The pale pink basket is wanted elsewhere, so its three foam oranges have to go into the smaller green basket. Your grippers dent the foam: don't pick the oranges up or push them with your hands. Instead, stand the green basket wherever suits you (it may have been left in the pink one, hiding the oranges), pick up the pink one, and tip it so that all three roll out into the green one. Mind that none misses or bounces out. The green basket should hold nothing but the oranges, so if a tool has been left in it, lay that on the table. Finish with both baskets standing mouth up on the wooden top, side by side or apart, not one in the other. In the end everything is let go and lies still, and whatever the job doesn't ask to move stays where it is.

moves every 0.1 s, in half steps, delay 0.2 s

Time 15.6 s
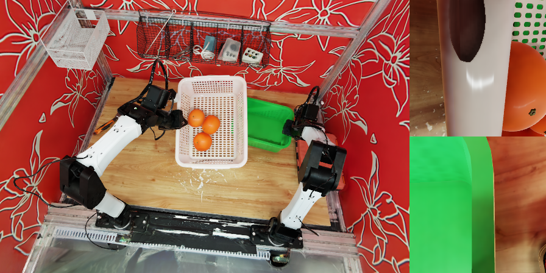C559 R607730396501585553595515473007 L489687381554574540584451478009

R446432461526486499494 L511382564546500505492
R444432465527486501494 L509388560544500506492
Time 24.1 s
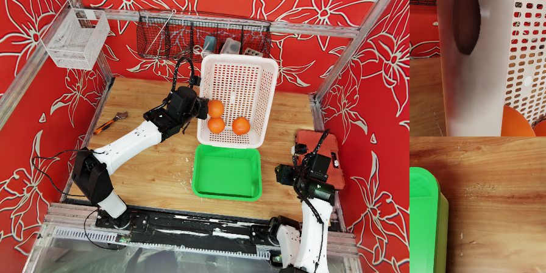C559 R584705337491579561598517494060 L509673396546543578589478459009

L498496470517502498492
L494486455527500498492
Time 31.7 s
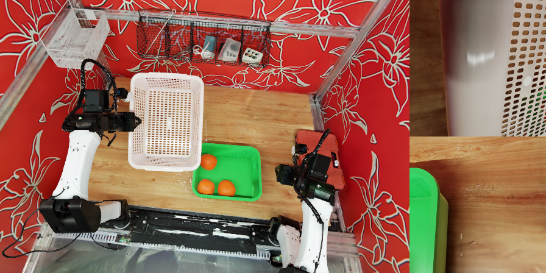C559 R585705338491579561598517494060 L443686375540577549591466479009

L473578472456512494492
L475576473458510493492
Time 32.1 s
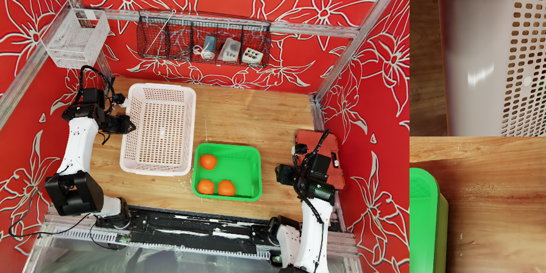C559 R585705338491579561598517494060 L435699375539585534592464484009

L476586472456506492492
L479588469458506493492
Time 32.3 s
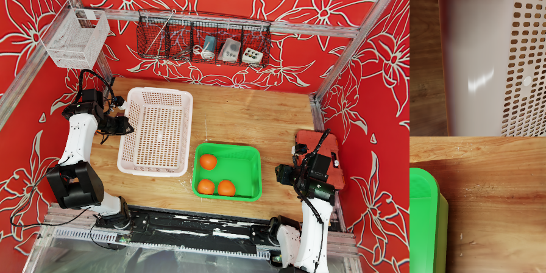C559 R585705338491579561598517494060 L432704376540587529592463486009

L481584465460504492492
L488568463465504493492
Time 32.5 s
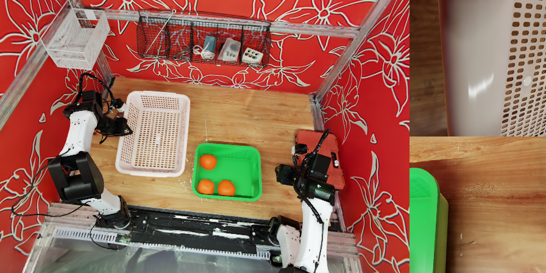C559 R585705338491579561598517494060 L429711377540589523592462488009

L495560461469504491492
L502556458469504491492
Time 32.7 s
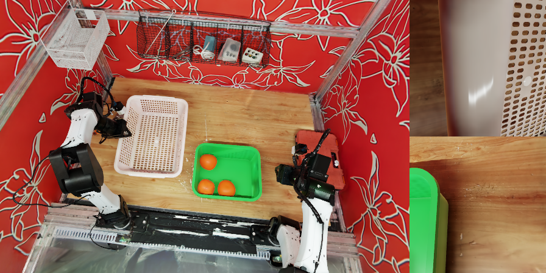C559 R585705338491579561598517494060 L427715377539590519592462490009

L504554455470504490492
L507548455470504490492
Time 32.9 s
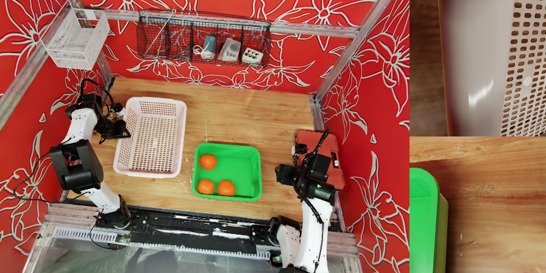C559 R585705338491579561598517494060 L426718378539591518592463491009

L507542455471502488492
L510538454473502489492
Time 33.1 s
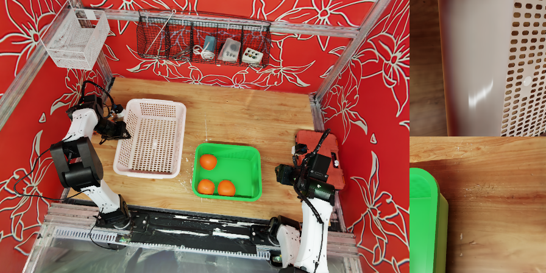C559 R585705338491579561598517494060 L425721378538591516592463491009

L511538453473502489492
L513538450473504489492
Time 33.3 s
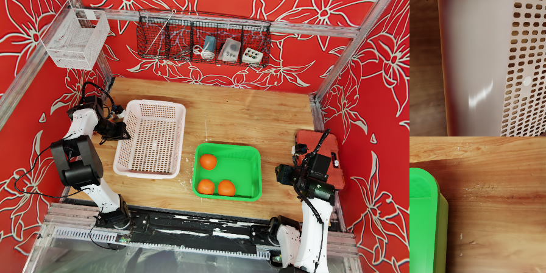C559 R585705338491579561598517494060 L424722379538591516592463492009

L513538450471504488492
L513536450473504489492
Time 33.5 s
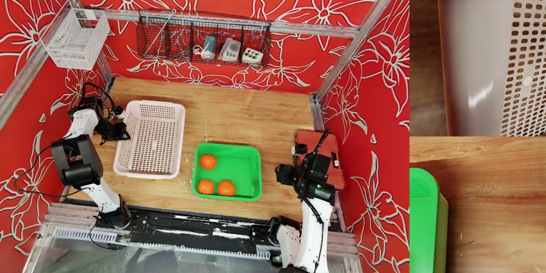C559 R585705338491579561598517494060 L424723379538591516592463492009

L512534451473504489492
L512532451474504491492
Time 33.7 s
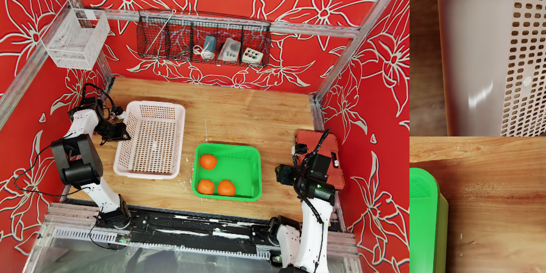C559 R585705338491579561598517494060 L424724378539591515592462492009

L511530453474504491492
L511528453476504492492
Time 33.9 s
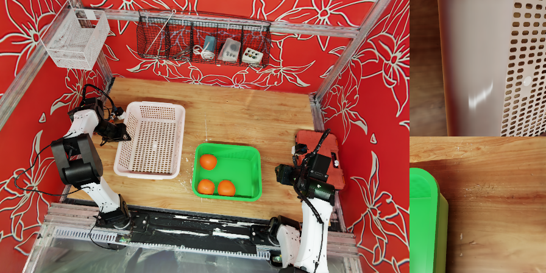C559 R585705338491579561598517494060 L425724378539591515592461493009

L511528453476504492492
L511528453476504492492
L510524457478504493492
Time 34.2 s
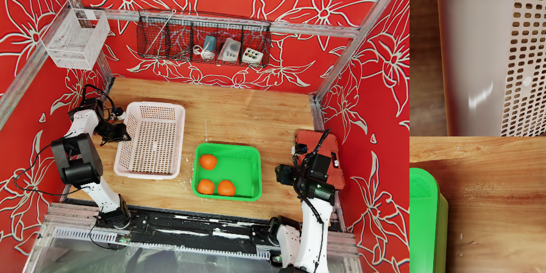C559 R585705338491579561598517494060 L425725378540591514592461493009

L508514463481504495492
L506504472487504497492
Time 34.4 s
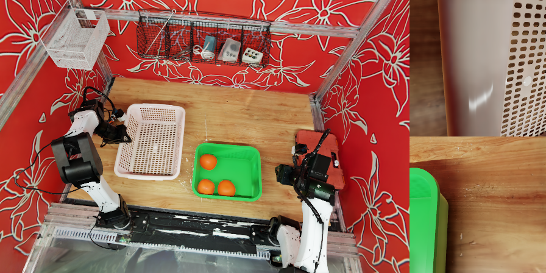C559 R585705338491579561598517494060 L425727376542590510591459495009

L505498481491502498492
L503496487494500498492
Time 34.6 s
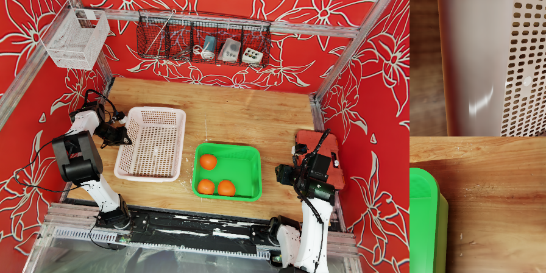C559 R585705337491579561598517494060 L425728374542590507591458494009

L504496491
L505496496
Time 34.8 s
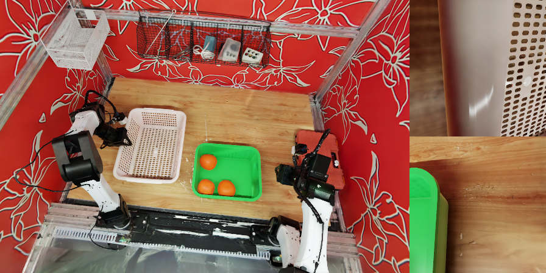C559 R585705337491579561598517494060 L425728373541591506591459494009

L506496499
L504496501
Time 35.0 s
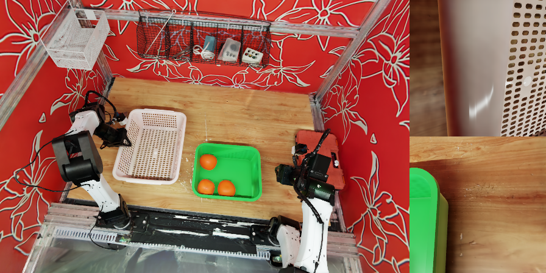C559 R585705337491579561598517494060 L425728372541591505591459494009

L504496501
L504496501
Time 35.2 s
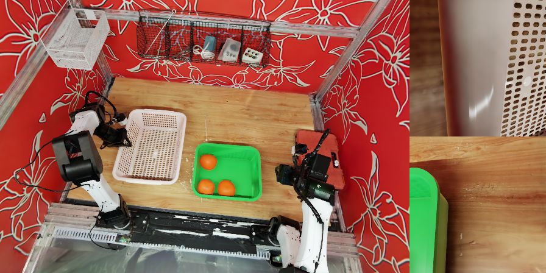C559 R585705337491579561598517494060 L425728372542591504591459494009

L503496502
L503496502
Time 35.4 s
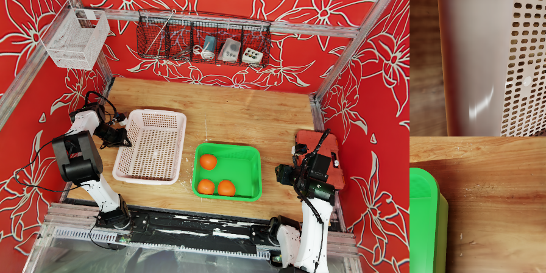C559 R585705337491579561598517494060 L425728372542591504591459494009

L503496502
L503496502
L503496502
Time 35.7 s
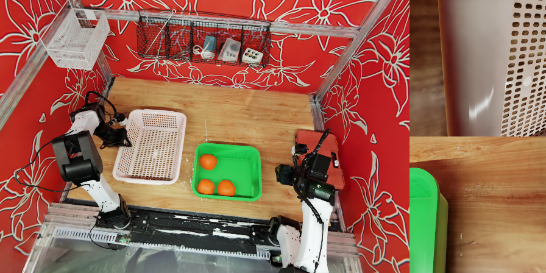C559 R585705337491579561598517494060 L425728372542591504591459495009

L503496502
hold
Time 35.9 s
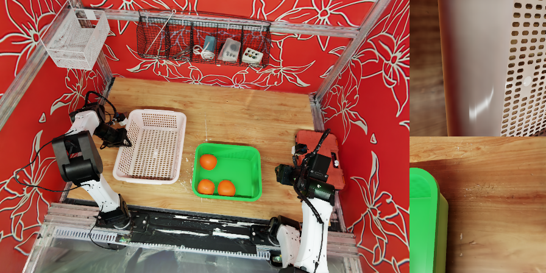C559 R585705337491579561598517494060 L426728372542591504591458495009

hold
hold
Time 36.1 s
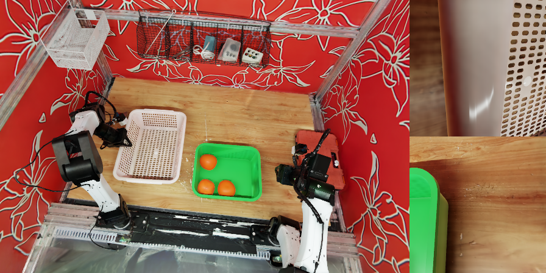C559 R585705337491579561598517494060 L426728372543590505590458495009

hold
L499498502502502501540
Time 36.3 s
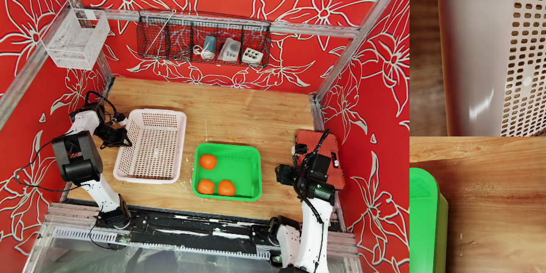C559 R585705337491579561598517494060 L426728372543590505590457495009

L499498502502502501540
L496500502500502503536
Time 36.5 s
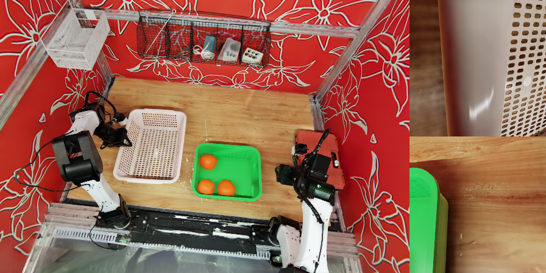C559 R585705337491579561598517494060 L426728372544590505590456496019

L490504503501502508509
L488504503501502508505
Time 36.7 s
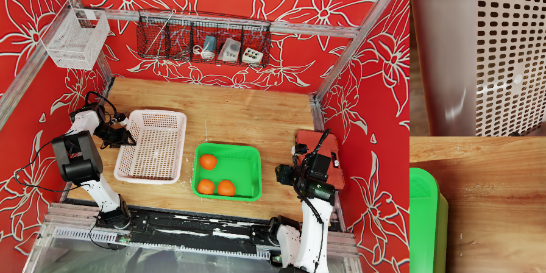C559 R585705337491579561598517494060 L427727372546589505589454496051

L488504503501502508500
L490504503501502508500
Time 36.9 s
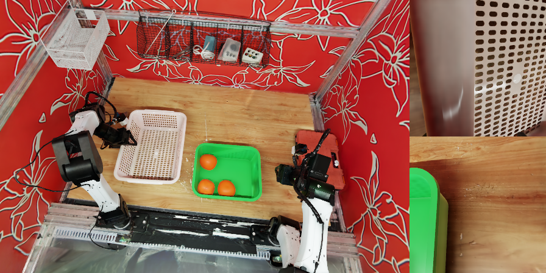C559 R585705337491579561598517494060 L427727372546589505589454496055

L490504503502502507500
L490496503
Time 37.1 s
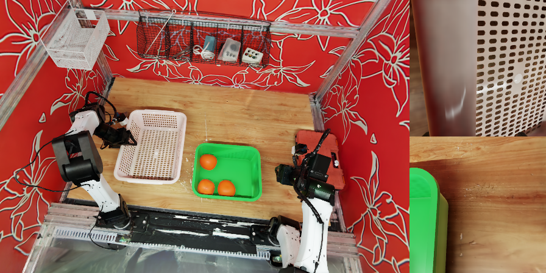C559 R585705337491579561598517494060 L427727372545589504589456496056

L489486501
L480464500
